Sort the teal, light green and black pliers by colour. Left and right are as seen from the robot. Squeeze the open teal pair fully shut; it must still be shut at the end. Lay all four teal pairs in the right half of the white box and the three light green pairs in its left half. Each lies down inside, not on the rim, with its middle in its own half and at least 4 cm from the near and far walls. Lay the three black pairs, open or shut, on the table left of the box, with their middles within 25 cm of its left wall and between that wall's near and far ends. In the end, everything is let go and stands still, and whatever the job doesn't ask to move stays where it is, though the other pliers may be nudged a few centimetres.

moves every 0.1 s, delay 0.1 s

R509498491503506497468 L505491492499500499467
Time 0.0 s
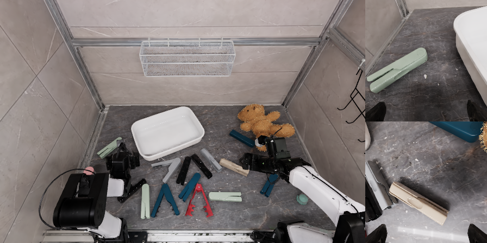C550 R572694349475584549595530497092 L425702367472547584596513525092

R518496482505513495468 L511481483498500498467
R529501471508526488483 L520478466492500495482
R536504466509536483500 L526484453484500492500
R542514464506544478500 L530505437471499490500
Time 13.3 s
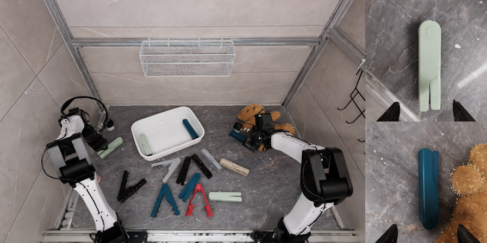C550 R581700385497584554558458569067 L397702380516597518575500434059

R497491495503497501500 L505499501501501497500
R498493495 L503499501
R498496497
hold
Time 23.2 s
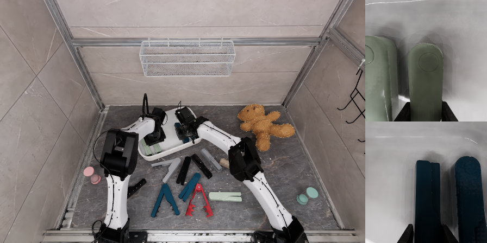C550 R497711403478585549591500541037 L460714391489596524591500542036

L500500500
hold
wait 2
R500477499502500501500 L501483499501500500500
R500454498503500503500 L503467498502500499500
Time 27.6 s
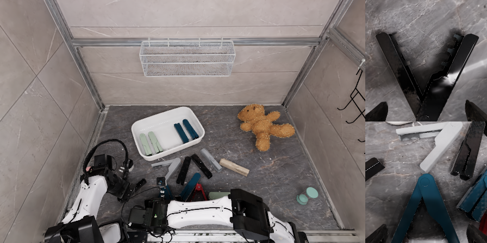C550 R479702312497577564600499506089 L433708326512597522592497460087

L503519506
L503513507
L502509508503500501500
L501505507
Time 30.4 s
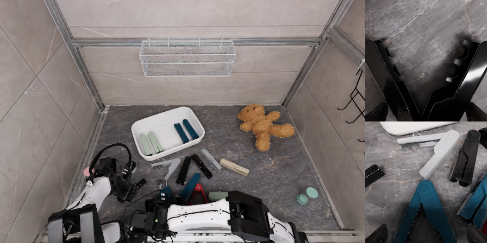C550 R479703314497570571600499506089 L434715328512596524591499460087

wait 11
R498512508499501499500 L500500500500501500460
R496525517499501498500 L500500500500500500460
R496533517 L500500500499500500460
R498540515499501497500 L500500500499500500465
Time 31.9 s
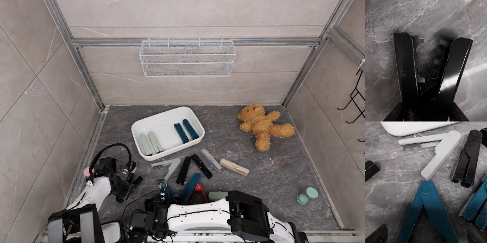C550 R478703315496570571600501505089 L434715328512596524591499460044

R501541509499500496500 L500499500499500500474
R501537505499499497500 L500499500500500500484
R500526504 L500499500500500500484
R498518505499499500500 L500499500500500500484
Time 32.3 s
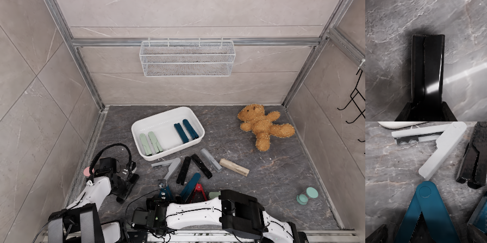C550 R478711317497570572600499505089 L434715328512597523591499459030

R499515505 L500486500
R500514504 L500473501
R501513504 L496453511501492500490
R501511504 L492438523502483500490
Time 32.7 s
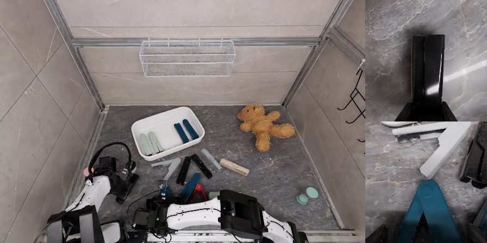C550 R478712318495569572600501506089 L434712328512597522591498460030

R501512504 L487451537501468500490
R502512504499500497500 L483471545499456499490
R502512503498500497500 L480494549496448498490
R502511501498500497500 L476501554498443499490
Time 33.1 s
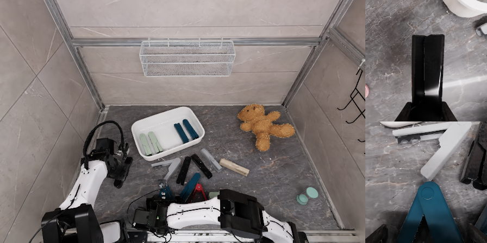C550 R478713319496569572600501505089 L431698341505597525599499485030

R500507499 L477516553502448501490
R499502499 L478530549505454503490
R499501499 L484536532505468502490
R499501499 L488532522506480502490
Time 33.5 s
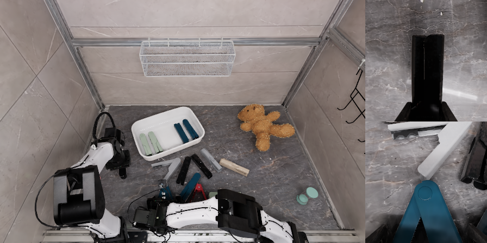C550 R478715319497570571600499505089 L427707353495598518595500530030

R499501499 L492518517509489503490
L494512513508494503490
L494505511507496503490
L495502510505497502490
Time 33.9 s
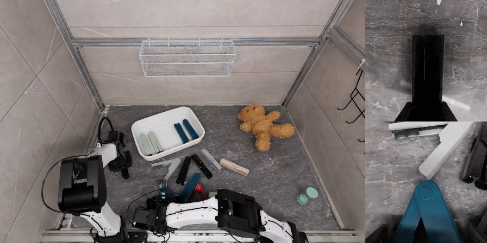C550 R478715319497570571600499506089 L425714355492598520592499540030

L495500507504497502490
L496500505503498502490
L496500504502498502490
L496501503502498502490
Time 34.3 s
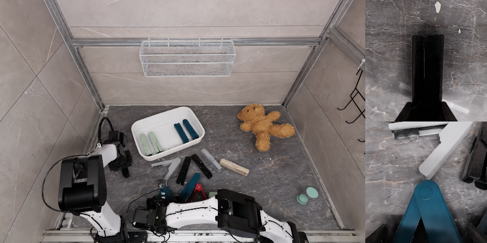C550 R478715319497570571600499506089 L425714357492597523591498541030

L497501502
L498501501
hold
hold
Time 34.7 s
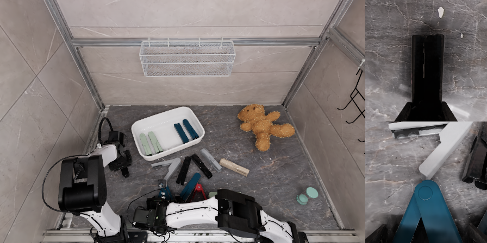C550 R478715319497570571600499506089 L424714357490597524591499542030

hold
hold
hold
R500500500500500500460
R500500500500500500460
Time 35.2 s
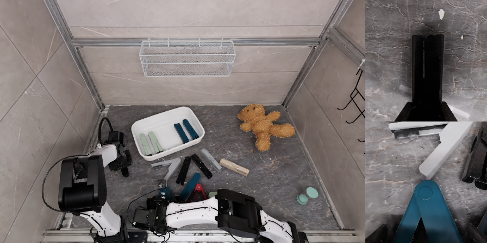C550 R478715319497571571600499506080 L424714358489596524591499542030

R500501500501500500460
R500498501502501501464
R499495502502501501474
R499495502502501501485
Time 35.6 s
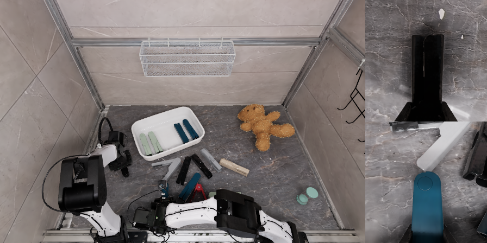C550 R478716318498572570600498506030 L424714358489596524591499542030

R499495502502500501485
R499495501502500501485
R499495502
R500495502
R500495502 L500500500500500500540
R500496501 L500500500500500500540
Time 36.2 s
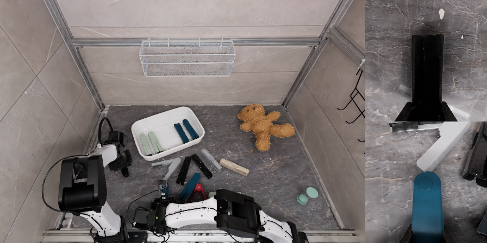C550 R478716318497571570600498505030 L424714358489596524591499542036

R500496501 L500500500500500500540
R500497501 L500500500500500500523
R500497501 L500500500500500500516
R500498500 L500500500500500500506
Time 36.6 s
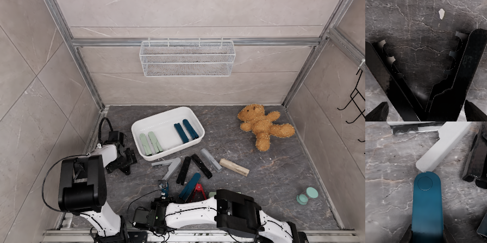C550 R478716319497570571600499505030 L424714358489596524591499542088

R500498500
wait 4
R499481499500500502490
R498463500500500504490
R499439507500499503490
R500421514500498503490
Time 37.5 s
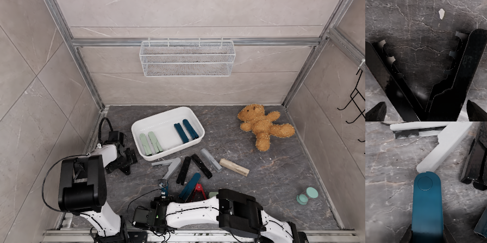C550 R478711319496570571600500505030 L424714358489596524591499542091

R501425539500495501490 L500486501
R507437561500492499490 L500472501502500500500
R510456577500489496490 L512453496503504500460
R505466581499485496490 L524435493505507501460
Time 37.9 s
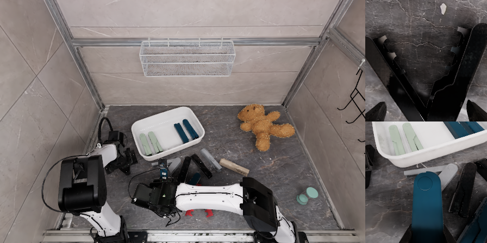C550 R479688332492568573600504507030 L425713356490597522591500542082

R496480579498481496490 L547444481506516501470
R488487577497478497490 L562464467505522501491
R484491580498477500490 L571488454503528501495
R482501583498476500490 L571500450503532502500
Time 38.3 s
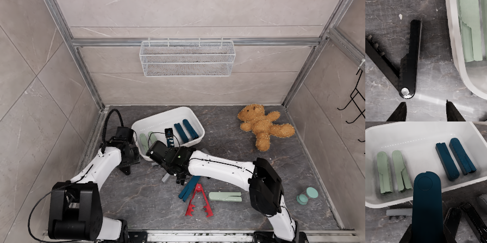C550 R485680360489569571599499515030 L441697352495594533597497522043

R483516583497477499490 L571500457506534501500
R483524583497478499490 L572496466509535500500
R483549570496480499490 L575496473509535499500
R485572558495482499490 L577498478510534498500
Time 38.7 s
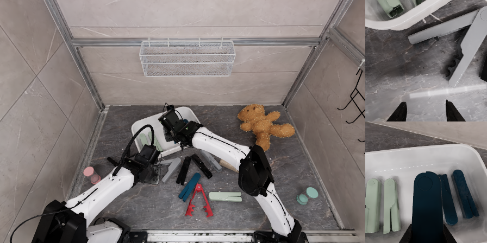C550 R486681390481570569596499528030 L466699335508594534598498481043

R485587535495485499490 L576502480509530497500
R484589521496488501490 L575507481508526497500
R481567509499490504490 L561506487507517497500
R480547505501492506490 L550501493507510495500
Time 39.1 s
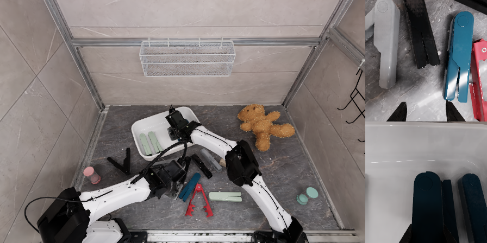C550 R488706402480575563593495535030 L490703325521592532584500446043

R481523506503494508490 L533492504507503493500
R484518503502495507490 L522486510507499493500
R486514502501496506490 L514485512506498494500
R487511502501496505490 L511486511505498495500
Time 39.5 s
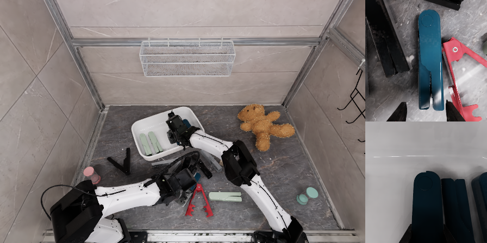C550 R486711403477573564593497537030 L498705322524591533580501440043

R488510502500496504490 L510487509504498495500
R489511501500496504490 L509488509503499495500
R489512500499496504490 L508489507503499496500
R490512500499496503490 L505492505502499497500
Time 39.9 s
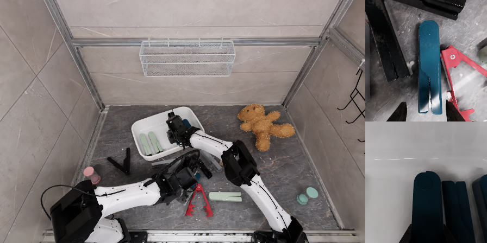C550 R486711404475572565593498538030 L500703324526590535581500441043

R491513500499496502490 L502496503
R494511499499497501490 L500498501
R496504500
R497496502
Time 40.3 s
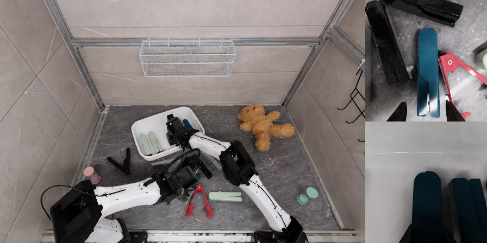C550 R484715403472573563591500540030 L501702325527589536581499442043

R498495502
R499495501
R500495501
R500496502
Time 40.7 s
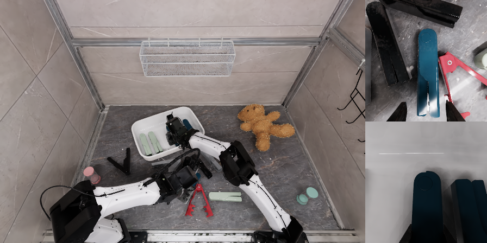C550 R483715403471572563591500541030 L501702325527589537581499442043

R500496501
R500496501
R500497501
R501498501
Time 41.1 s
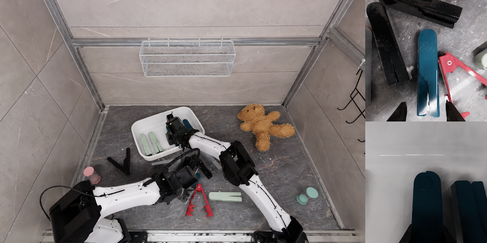C550 R483715403471572563591500541030 L501702325528589537581499442043

R500498500
hold
hold
R501499500500501500514 L501505502
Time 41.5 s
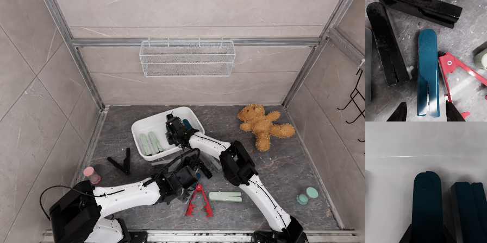C550 R483714404471572563591501541030 L501702325528589537581499442043

R501500500500501500510 L503508504
R501476499502501501508 L504514506499500501500
R501453499503501503500 L504520507498500503500
R505428494503500503500 L504520507498500503500
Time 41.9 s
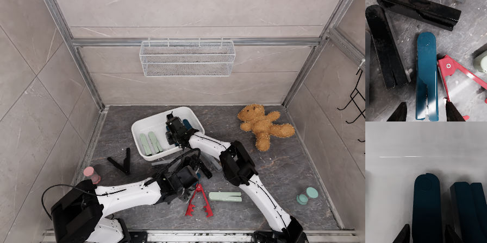C550 R483714404471572564591500541040 L502703326528589537581499442043

R509406491503500503500 L504516506
R528405482502502503540 L505514505
R546418473500503501540 L504516505
R567454462496505498533 L502520503
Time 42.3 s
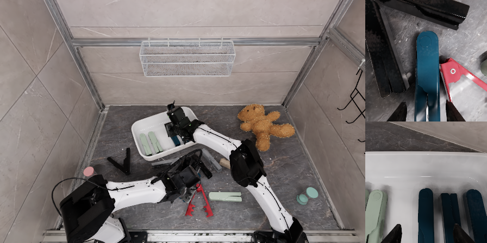C550 R486690401469568566591502541069 L503707327527589537582499443043

R580484460493508496513 L499523502
R585503461492510496507 L498523501
R583505462493511498500 L498522501
R579498463494512500500 L499517501500502501500
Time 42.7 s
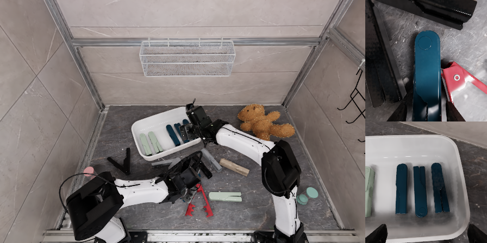C550 R511683388477574563594500534091 L503711328527589537582499443043

R577490463496513501500 L500514501500502500500
R577489463495514501500 L499511500
R579495460493514500500 L498510500
R582501457491514499500 L497510499
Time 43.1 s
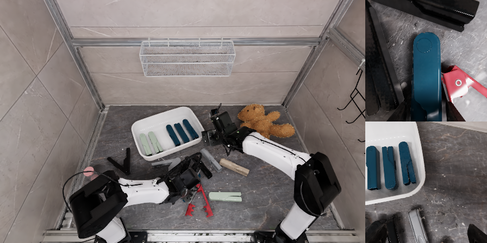C550 R536680377485576563598501521091 L504713329528588538582498443043

R582506453489514498500 L496510498498502503500
R581507450488512499500 L496511497498502503500
R579508449488511499500 L496511497498502503500
R578509447487509499500 L496509497498502502500
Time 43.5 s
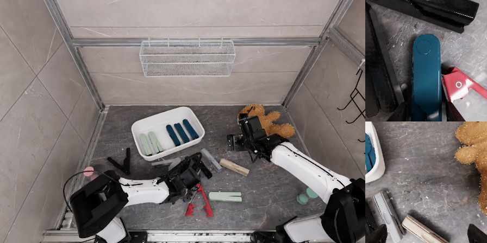C550 R563677366497579561600501504091 L504713329528588538582499443043

R575510446487507499500 L497506498
R571511446487505500500 L500502499
R567512447487502500500
R550515454488498501500
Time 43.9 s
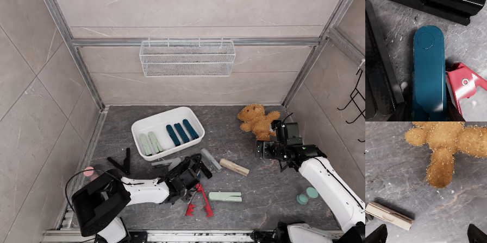C550 R591675354507582557599501487091 L503715329527589537581499442043

R533518462488495502500
R510518473490492503500
R496516481492492503500
R490513486494493503500
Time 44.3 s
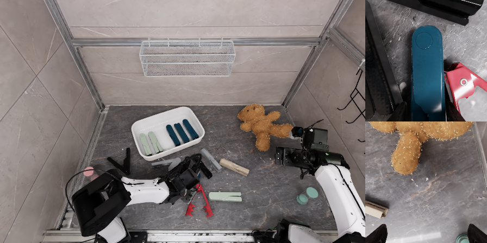C550 R605676346509585552599499485091 L503715328528589536581499442043

R491512488494495503500
R492511488495497503500
R493511489495498503500
R494509490496498503500
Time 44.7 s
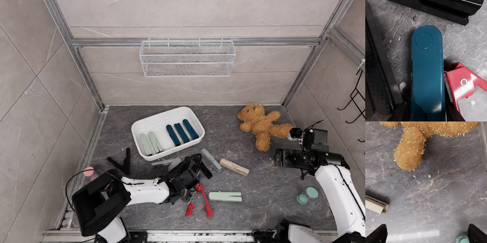C550 R604677345507586550599499488091 L503715328528589536581499442043

R496505494497499502500
R498502497
hold
hold
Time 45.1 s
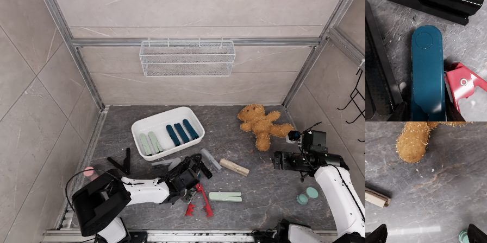C550 R602679343504588548599501490091 L503715328528589536581499442043

hold
hold
L500500500500499500471
L500500500500499500471
L500500500500499501484
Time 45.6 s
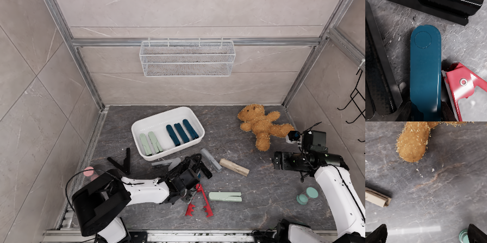C550 R602679343504588548599501490091 L504715328528589536581499442029

L500500500500500501486
L499500500500500501486
L499500500500499501486
L500486500501500500490
L501473501501499499490
L498450506501496499490
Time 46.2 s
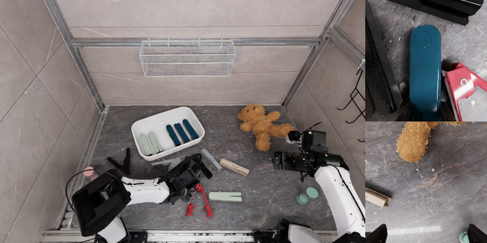C550 R602679343504588548599501490091 L503715328527589536581499442028

L497429511502493497490
L490423526502485498490
L477430538500477501490
L463451552498469505490
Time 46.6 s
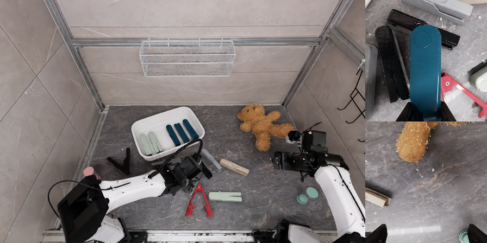C550 R602679343504588548599501490091 L505695334528587540585496448028

L456466558496465506490
L453486564496461505490
L454495566496460504490
L456497569498459503490
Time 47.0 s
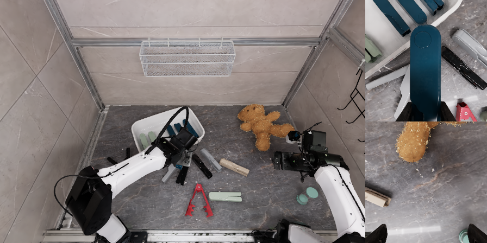C550 R602679343504588548599501490091 L494684355510589545598498482028

L458495572500460502490
L459496572502463501490
L458499571502466501490
L465527554500475502490
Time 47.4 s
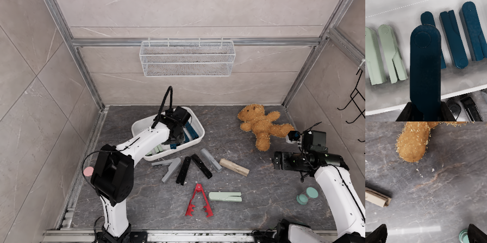C550 R602679343504588548599501490091 L483685380491589544597498522028

L473553537498482503490
L483567515498490503490
L493565507500495502490
L497547505503498500490
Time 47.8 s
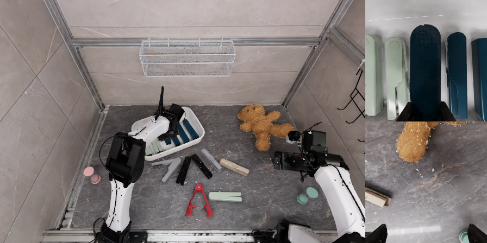C550 R602679343504588548599501490091 L475703390481591537592503540028

L500530510506498499490
L502517512507499499490
L502512510506499499490
L500509505504499500490
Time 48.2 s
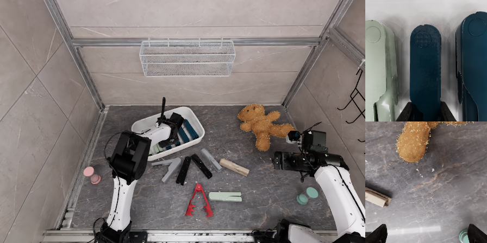C550 R602679343504588548599501490091 L475714391481590538591502541028

L498508501
L497507499
L497507498
L502507500
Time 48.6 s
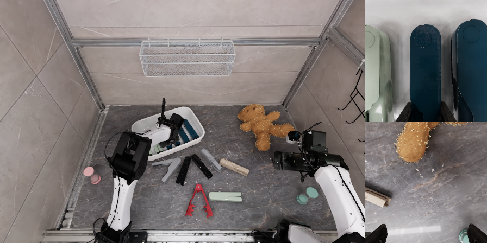C550 R602679343504588548599501490091 L475714393482589541591499541028

L508507502
L512506504
L516506505
L518507503497500502490
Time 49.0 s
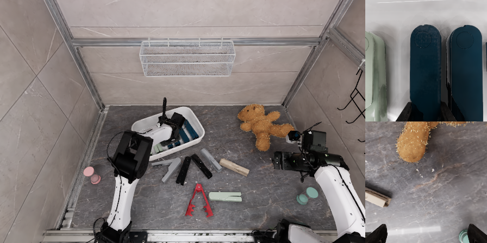C550 R602679343504588548599501490091 L477714395481589542591499542028

L519507501497501501490
L520502501
L520498501498501500490
L516498500
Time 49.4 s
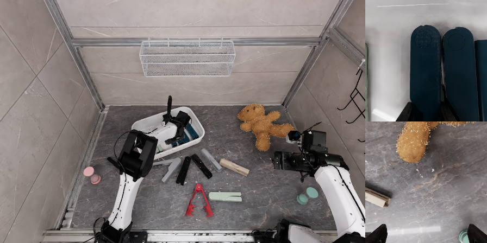C550 R602679343504588548599501490091 L482714398480588543590499543028

L510498497
L505499496
L504499497
L504499497
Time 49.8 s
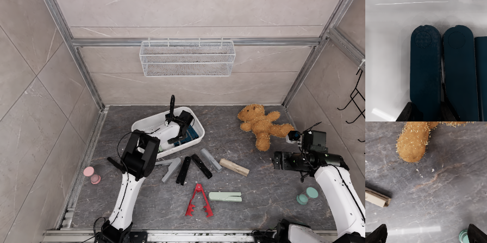C550 R602679343504588548599501490091 L484714398481588543591499542028

L504499497
L504499498
L503499499
L502499499
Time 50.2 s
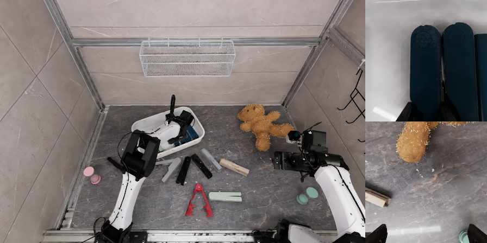C550 R602679343504588548599501490091 L485714398480589542591500542028

hold
hold
L501500500500500500514
L501500500500500500511
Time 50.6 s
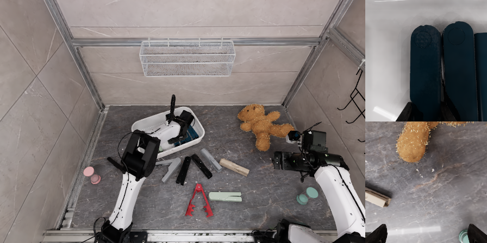C550 R602679343504588548599501490091 L485714397480589542591500542028

L501500500500500500509
hold
L501499502
L501499502
